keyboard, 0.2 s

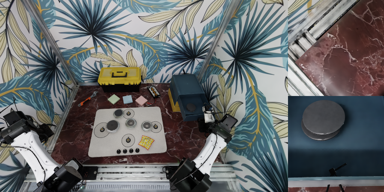R 355 693 364, -6 66 75, 100 -1 9, 26. L -513 660 245, -28 93 26, 68 0 73, 51. Camera 888, 1 78 62, 100 -1 0

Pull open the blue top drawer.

R> x6
